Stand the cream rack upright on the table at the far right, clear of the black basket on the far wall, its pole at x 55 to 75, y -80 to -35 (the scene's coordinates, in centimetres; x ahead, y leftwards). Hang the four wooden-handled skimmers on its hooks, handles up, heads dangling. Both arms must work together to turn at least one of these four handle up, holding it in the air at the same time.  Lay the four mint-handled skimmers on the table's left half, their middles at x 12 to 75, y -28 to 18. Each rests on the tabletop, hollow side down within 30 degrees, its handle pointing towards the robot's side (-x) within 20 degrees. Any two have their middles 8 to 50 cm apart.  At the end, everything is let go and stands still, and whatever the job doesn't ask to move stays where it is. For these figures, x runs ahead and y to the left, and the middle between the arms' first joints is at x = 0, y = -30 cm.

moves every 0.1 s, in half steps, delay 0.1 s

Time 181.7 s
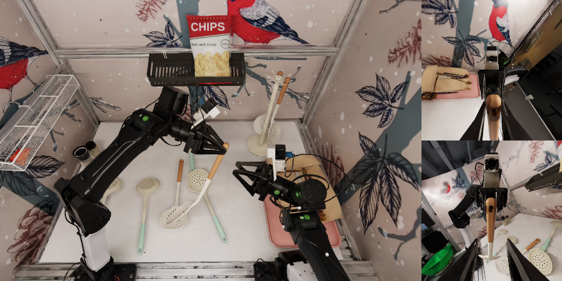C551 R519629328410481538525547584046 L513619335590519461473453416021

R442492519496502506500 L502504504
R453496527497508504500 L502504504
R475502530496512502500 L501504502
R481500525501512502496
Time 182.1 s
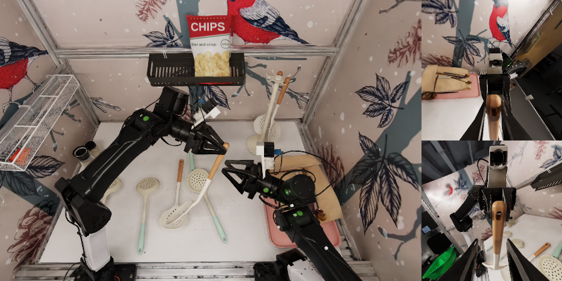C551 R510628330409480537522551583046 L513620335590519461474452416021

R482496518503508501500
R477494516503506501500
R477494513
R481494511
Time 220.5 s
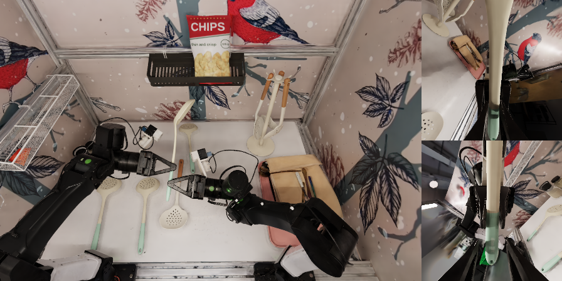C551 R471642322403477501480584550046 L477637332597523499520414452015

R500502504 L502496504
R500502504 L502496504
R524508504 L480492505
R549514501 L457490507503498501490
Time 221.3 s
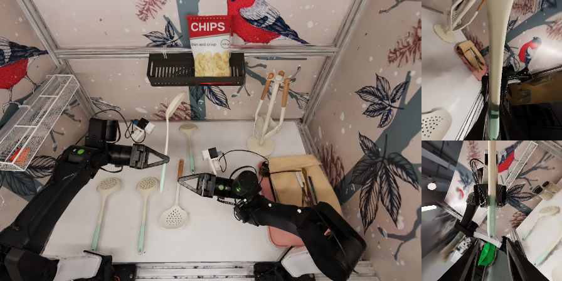C551 R480643326403477506484585551046 L471636339596526503525416452015

R477524544482504486500 L472562567489474532490
R457526563478508482500 L470560570491472533490
R462524559481508483500 L474548552495478527490
R461536566479512479500 L470552552493478528490
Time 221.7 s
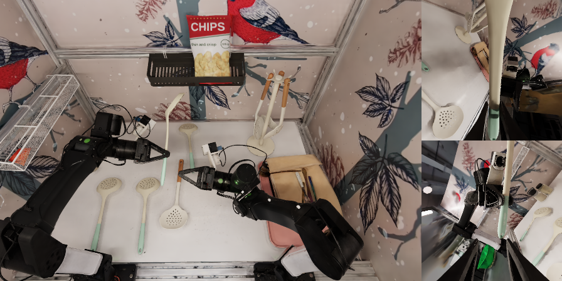C551 R477643334402482511489588546046 L468643349592538512539418459015

R458544569477514476500 L465556557492478530490
R449548582475516472500 L459562567491476533490
R461544561480512476500 L466552550492480529490
R463550556481512474500 L462558545490480529490
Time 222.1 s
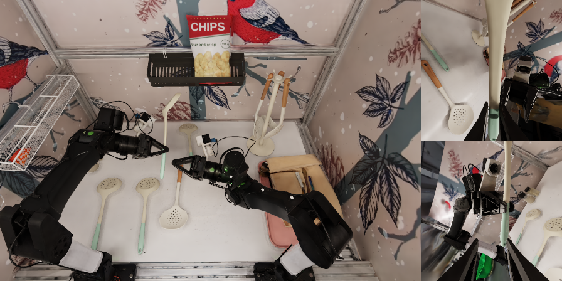C551 R471646344402492519500592539046 L464649358585549518552422465015

R461556557480514472500 L456560548491478533490
R456556566479514470500 L449564556491478536490
R456564566477514467500 L442574559488476539490
R461572561478514464500 L437576557486476540490
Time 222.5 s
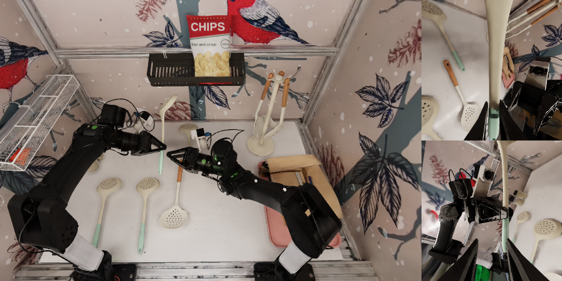C551 R466650354404504527513594532046 L460656366577560523564429471015

R464574555477514462500 L435574549488478539490
R468578549479514461500 L431576545487478542490
R472580547478512459500 L427576542485480543490
R476582543479512461500 L428574539485480543490
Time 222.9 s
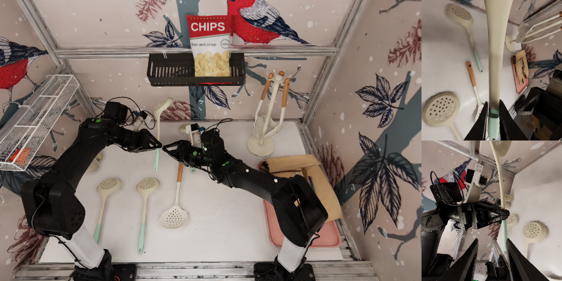C551 R461656363408520534529593523046 L452665374564572526577439480015

R480584536478510459495 L423576535485482543490
R483586530480510459495 L419578530483482544490
R486582527481508460500 L419574526482482542490
R493582521482508458500 L414574524482484544490
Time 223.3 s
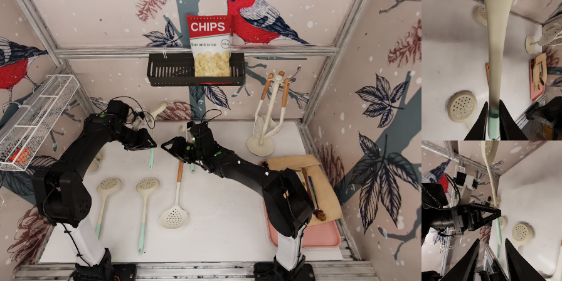C551 R459663370415537537545588514041 L443675382549583527587452489015

R498586519481506456500 L411574518480484545490
R500582513482506458500 L414570515481486543490
R503584507481504456500 L410572508480486545490
R506586504481504456500 L407572505478486546490
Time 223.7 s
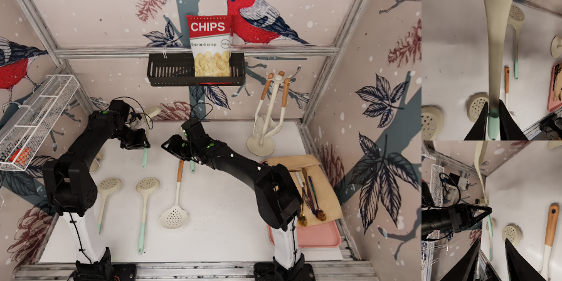C551 R459670375425553539560580507041 L433683387533591524594467496015

R507582501482502458500 L410566501477488544490
R514584498481502456500 L406568499477488544490
R519584493480502454500 L403570493475490545490
R522578490481500456500 L408564489474490543490
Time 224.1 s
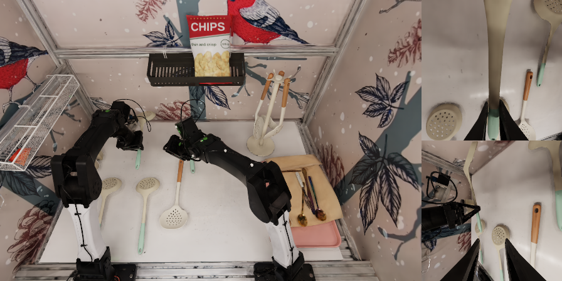C551 R459676377435565538571570502041 L424691390518596519598481501015

R528580484480500450500 L427574486479492535490
R535584481478498446500 L444582480483494528490
R530574479481498456500 L461566479485494520490
R540576472479496452500 L471572481488496517490
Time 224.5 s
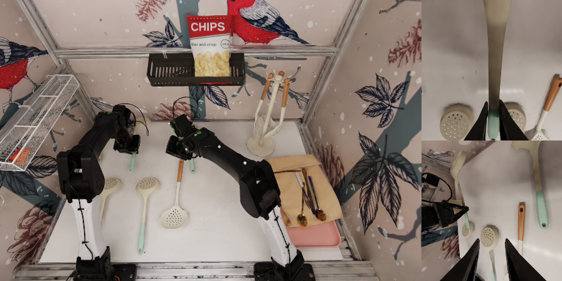C551 R462682379450579535584554497041 L417701390506599513600494503015

R544574468479496452500 L475572485491496513490
R537562471482496458500 L476568483493496512490
R540562467482494458500 L477560484492494511490
R539558466481494460500 L478548486492494511490
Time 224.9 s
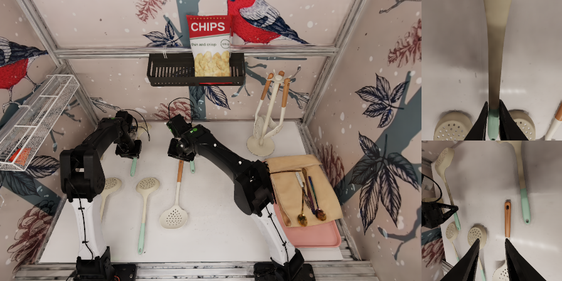C551 R467687377464588531592539496041 L416708390505599512600495503015

R536554469482494462500 L478542486492494511490
R534552468483496466500 L478542482492494511490
R530548470483496470500 L478540477490494511490
R524542471486496476500 L478542477489494510490
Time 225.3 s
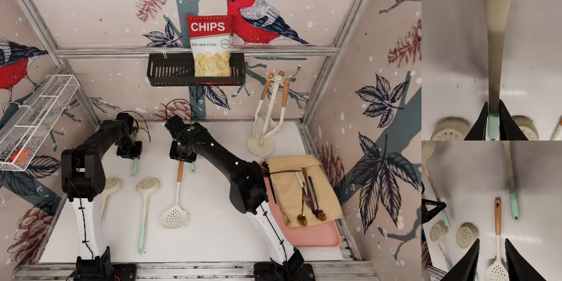C551 R471690376475593527596527495041 L416710391505599514600494503015

R516536477488496484500 L478542477489494510490
R510534480489498487500 L478546477489494510490
R507532481490498489500 L479548475487494511490
R507532481490498489500 L479542475487494511490
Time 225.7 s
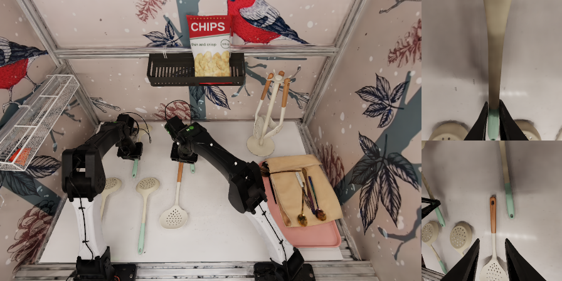C551 R472690375477594526597525496041 L416712391505599514600495503015

R507530481490498489500 L479534475487494511490
R504528485491498491500 L479530475489494510490
R501518488495498494500 L479528475489494510490
R502506495 L479528475487494511490
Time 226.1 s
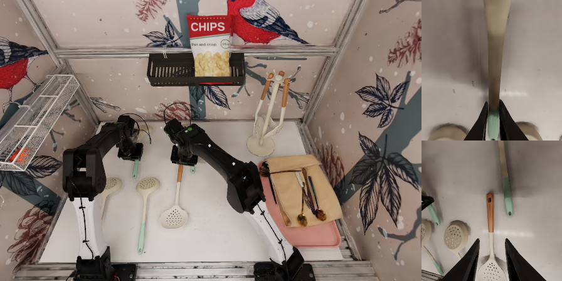C551 R473695373482596522598520496041 L416713391505599514600495503015

L478528473487494511490
R501494502 L480524476489494510490
R499494503 L485518478490496507490
R499496503 L490508489495496504490
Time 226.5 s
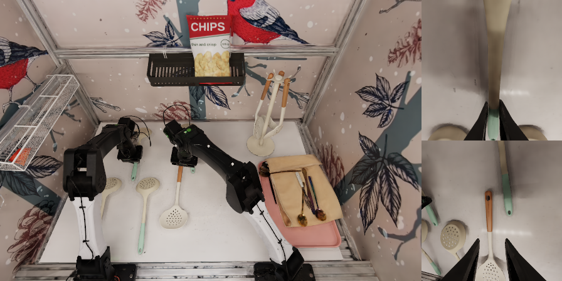C551 R473695373482596521598519496041 L414716389501599510600499504015

R499494503 L497502493
R499496503 L500500496
R499496503 L501498497
R501496502 L501498497
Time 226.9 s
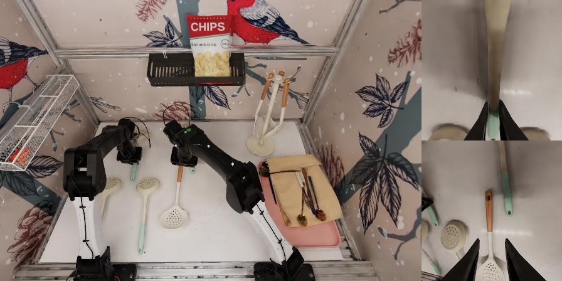C551 R473695373482596522598519496041 L413717388500600510600500505015

L501498497
L501498497
R501496502 L501496497
L501496497
L501496497
L501496497
L501496497
L501496497
L501496497
L501496497
L502496499
L500496500
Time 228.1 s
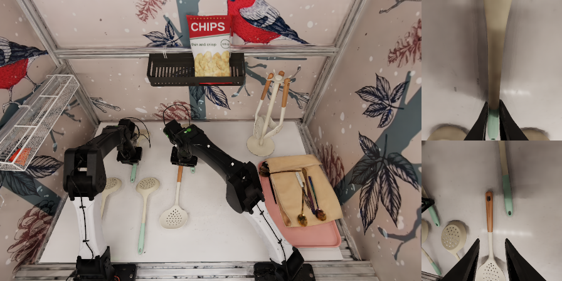C551 R473695373482596522598519496041 L413717388500600510600500506015

L501494502
R500496500 L501496502
R500496500 L501494502
R500496500 L501496502
R494522510496498506500 L501496502500502500528
R485548520494496514500 L501496502500502500528
R480562523493494517500 L502494504502500499522
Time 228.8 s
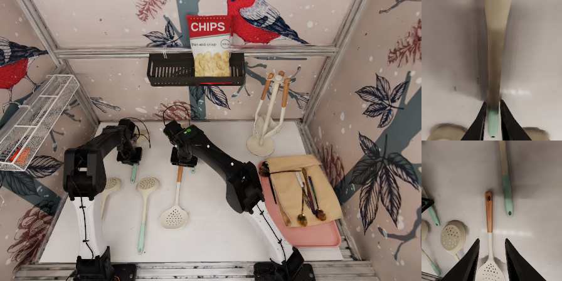C551 R472696373481596521598520497041 L413717387500600508600500506030

R475580527491494518500 L502478508
R468586531491492518500 L501462511
R467586523492492515500 L501458511
R468602511488494508500 L501442515
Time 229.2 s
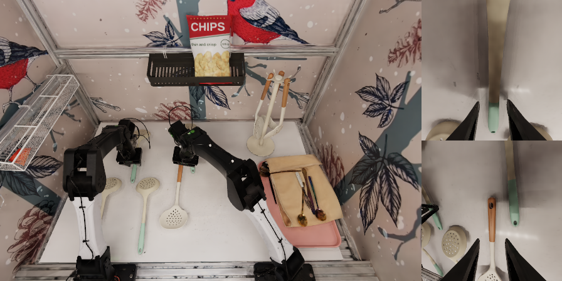C551 R471702378473594520596528498041 L413716386500600507600500506041

R470598506491494504500 L502438513
R473588504492496502500 L501440511
R481568502494498501500 L501446506
R487550502494498501500 L500456504
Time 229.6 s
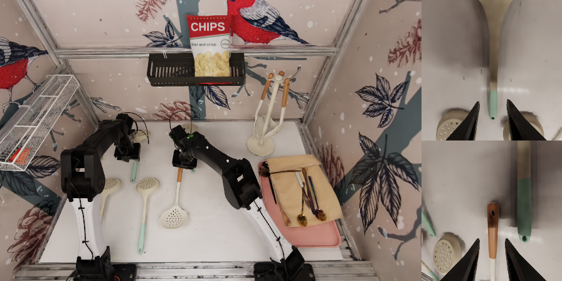C551 R468712380471594518595530498041 L413707387500600508600500506041

R488536499 L502462504
R490534498 L500466504
R490536498 L502466508
R492536497494498501500 L502468508
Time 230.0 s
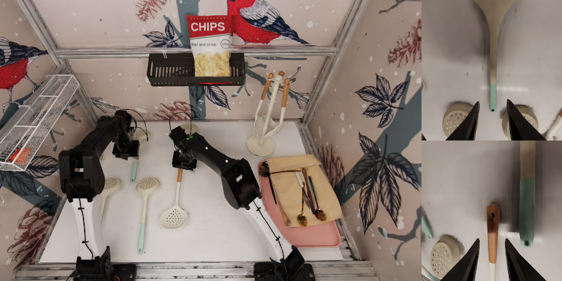C551 R468713380470594518595531499041 L413704387500600507600500506041

R494532496 L500468509
R496524497 L500470509
R497508499 L500474509
L500480509
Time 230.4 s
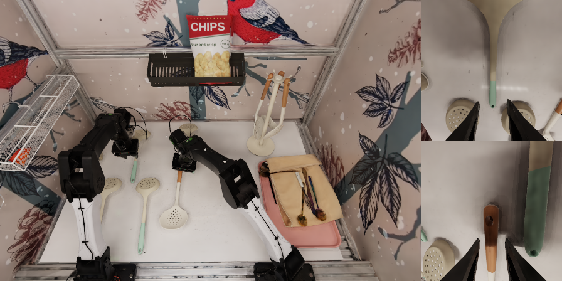C551 R467717380470594515595531498041 L413701387500600507600500506041

L500484509
L501486511
L502484513
L500484513
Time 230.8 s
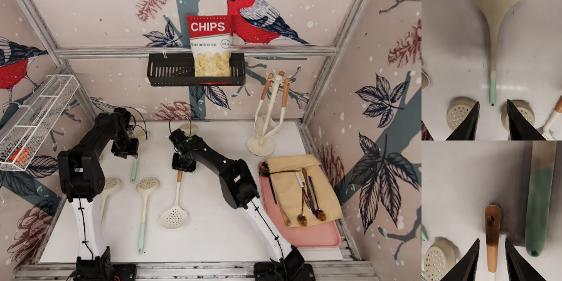C551 R467717380470594515595531499041 L413701387500600507600500506041

L501486511
L501492506
L502498504
hold
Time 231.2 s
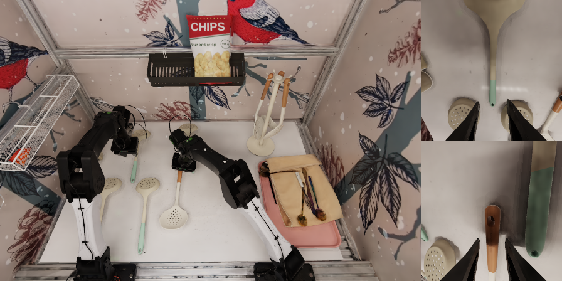C551 R467717380470594515595531499041 L413699388500600509600500506041

R500500500500500500460
R500500500500500500460
R500500500500500500480
R500500500500500500481
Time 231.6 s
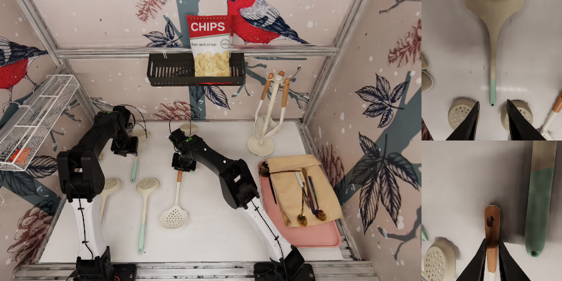C551 R467717380470594515595531499020 L413699388500600509600500506041

R500500500500500500481
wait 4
R500468500503500501490
R500436500504500505490
R500406500507500505490
R504384498508502507490
R510362502513502509490
R518344505516502510490
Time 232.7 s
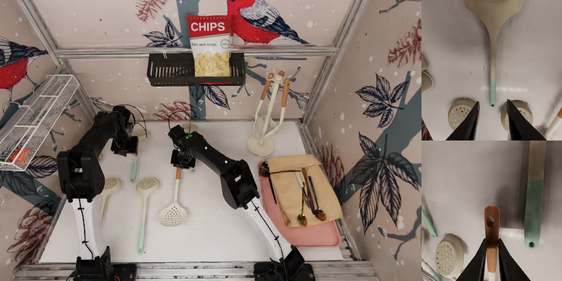C551 R466710381468593517595532499020 L413699388500600509600500506041

R543332524525502510490
R535360521522502509490
R556366533529504508490
R576374539533506504490
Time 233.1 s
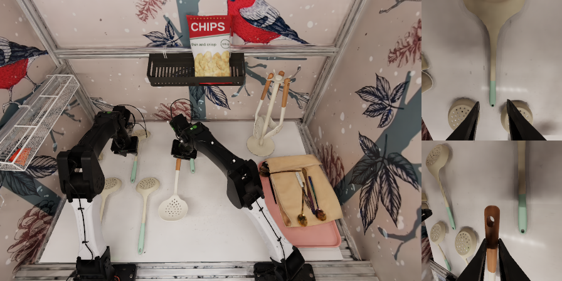C551 R470692384464589526593537502020 L413699388500600509600500506041

R590372543537506502490
R598356551546508504490
R566378539538506506490
R567378532540504505490
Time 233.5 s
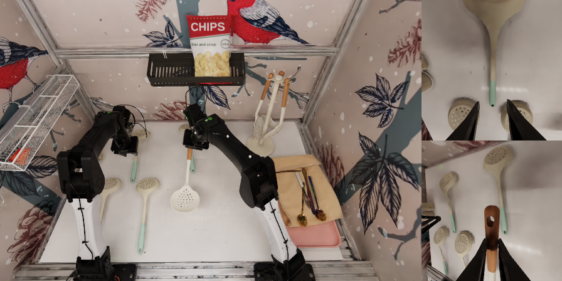C551 R485679391466586539593535503020 L413699388500600509600500506041

R575380531544506503490
R591378523547506500490
R603360519551510500490
R578374523544508503490
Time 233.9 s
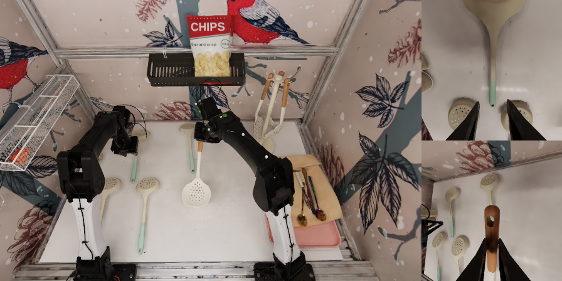C551 R497669394469580552594533506020 L413699388500600509600500506041

R580374519545510501490
R587384509546510498490
R603386497546512493490
R615372489552514493490
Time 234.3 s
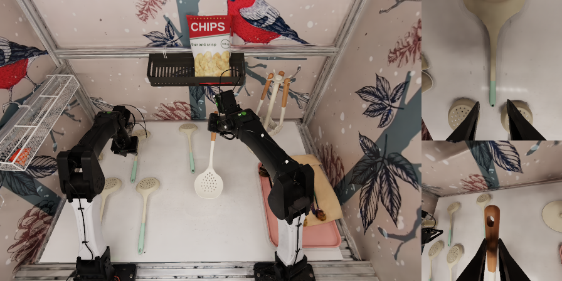C551 R510658396473571565595529507020 L413699388500600509600500506041

R587382496545512496490
R587384491547514495490
R578400487542512495490
R582414476539514492490
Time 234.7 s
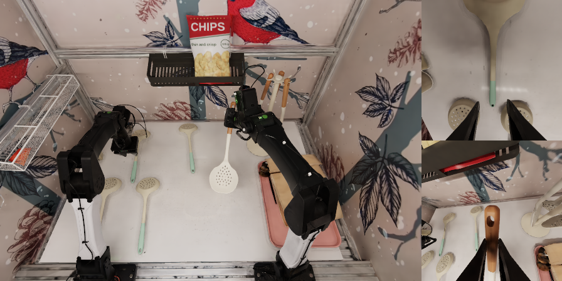C551 R524646395481560578597524505020 L413699388500600509600500506041

R585408474540514492490
R565414482536512496490
R564414480536514496490
R567418479535516494490
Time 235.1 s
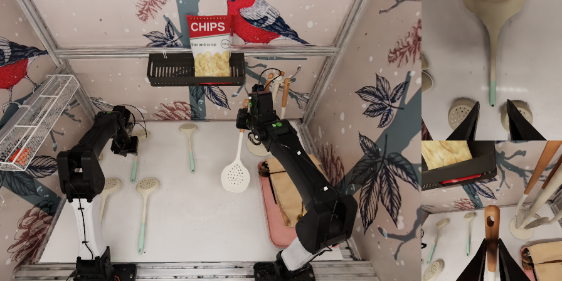C551 R535639392488551585598520502020 L413699388500600509600500506041

R574424473534518492490
R560430478530516494490
R550434498528520498490
R540444514523522498490
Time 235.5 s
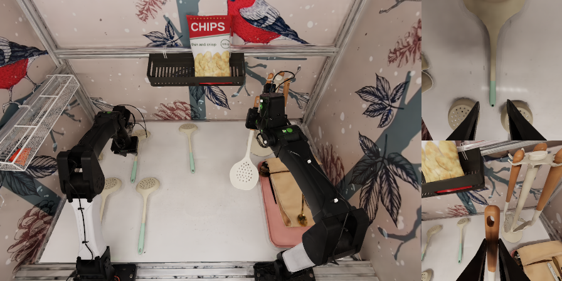C551 R544634390496545589599515497020 L413699388500600509600500506041

R539452521520524499490
R532456520518520500490
R528456522517520503490
R525454519517518503490
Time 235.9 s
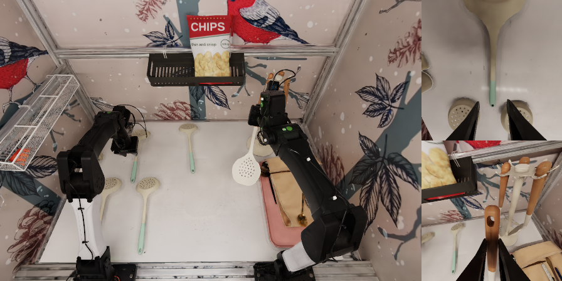C551 R548634393504543590599512489020 L413699388500600509600500506041

R522452518518518505490
R521456516516518506490
R521458516516518506490
R521458516516518506490
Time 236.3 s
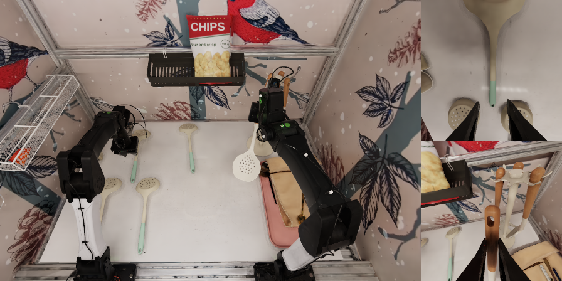C551 R549633397510542590598511484020 L413699388500600509600500506041

R520460513514516506490
R517460507514512506490
R514462502514510506490
R513464498513508505490
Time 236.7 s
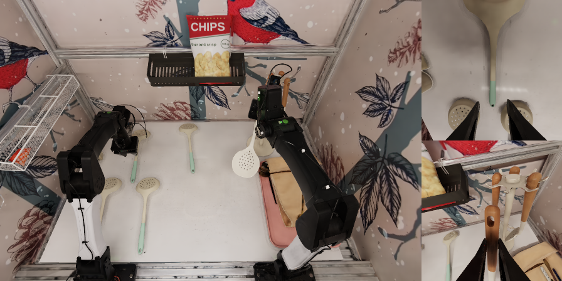C551 R550633399513541590597511480020 L413699388500600509600500506041

R512464497512508506490
R510464497512508506490
R510466497512506506490
R507472497512506506490
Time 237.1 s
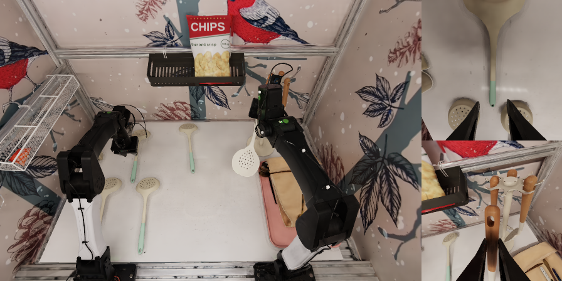C551 R551631399515540590597512479020 L413699388500600509600500506041

R505478497509504505490
R505480496508502503490
R502484495505500502490
R502486495
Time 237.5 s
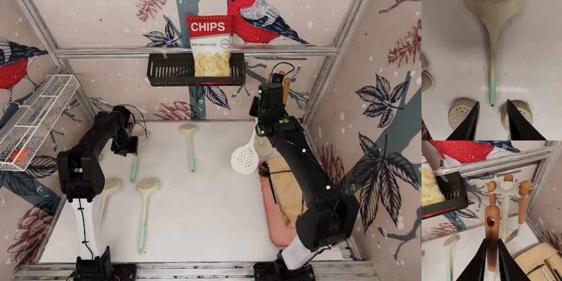C551 R552630399516538591596514477020 L413699388500600509600500506041

R502490495
R502492495
R500496496
hold
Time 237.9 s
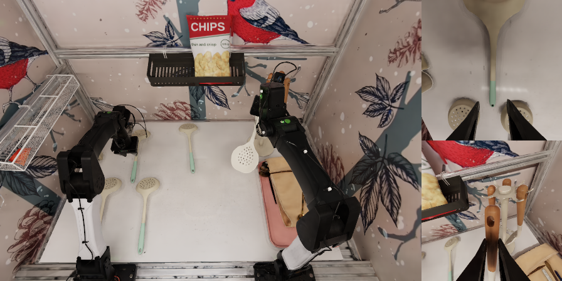C551 R552627399516536592596515478020 L413699388500600509600500506041

R498508501
R496510502
R496508502
R498510501
R498508501
R498508501
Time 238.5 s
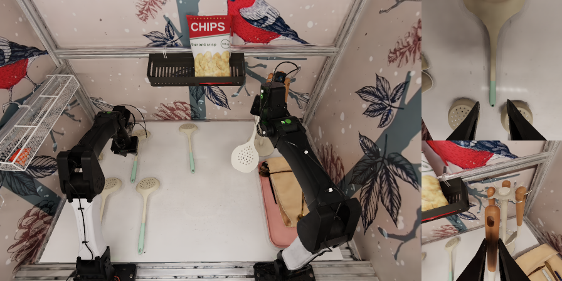C551 R552627398516536592596515478020 L413699388500600509600500506041

R498506501
R498506501
R498506501
R498504501
R498504501
R501494502
R504482503
R505476506500502500490
R508470512500504500490
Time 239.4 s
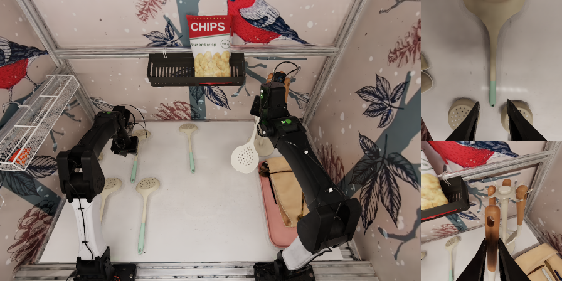C551 R552626398515536592596516478020 L413699388500600509600500506041

R510484517
R512502521495506498490
R512516521495506498490
R512516521496506497490
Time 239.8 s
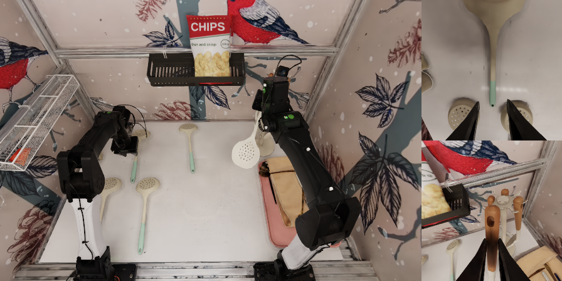C551 R553623400516535592596516477020 L413699388500600509600500506041

R511512519500506496490
R514508520505506496490
R513508523506504495490
R514514524507504492490
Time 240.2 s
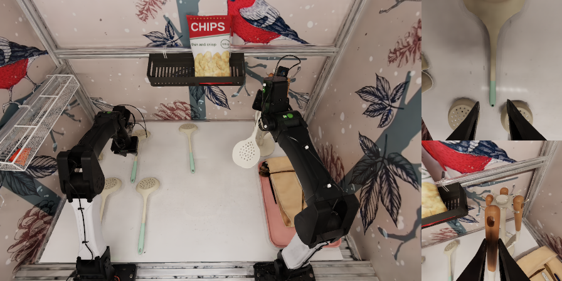C551 R555625402517535592596516476020 L413699388500600509600500506041

R514514524511504490490
R512510525516502488490
R514504524521502488490
R517498521523502487490
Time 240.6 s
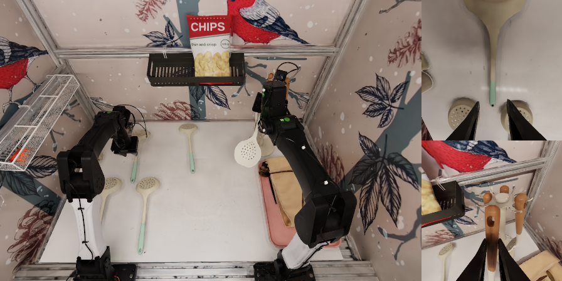C551 R556628404519531593596513477020 L413699388500600509600500506041

R515492517523502487490
R513488514523502487490
R514488511524504486490
R516488510524504486490
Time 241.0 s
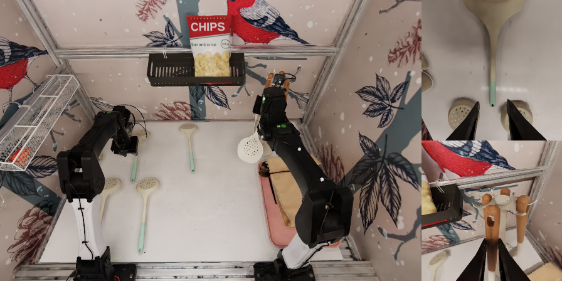C551 R557630408520519596597510478020 L413699388500600509600500506041

R516490510524504486490
R517490512523504484490
R515490508519504489490
R514492511519506489490
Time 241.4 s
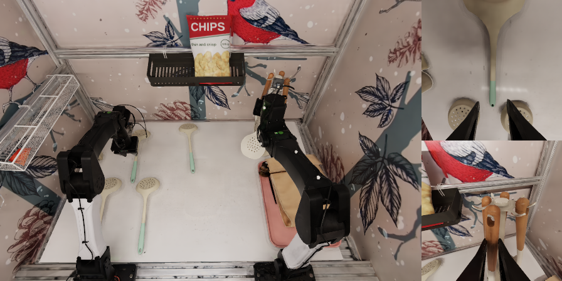C551 R558631409521508597598506479020 L413699388500600509600500506041

R513494514521506488490
R509496514517504490490
R508498512512504492490
R507498510507504497490
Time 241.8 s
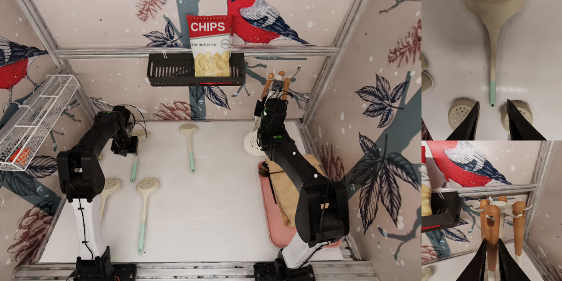C551 R559630410522501598598503478020 L413699388500600509600500506041

R503498507505504497490
R503502507
R503506507
R503508507
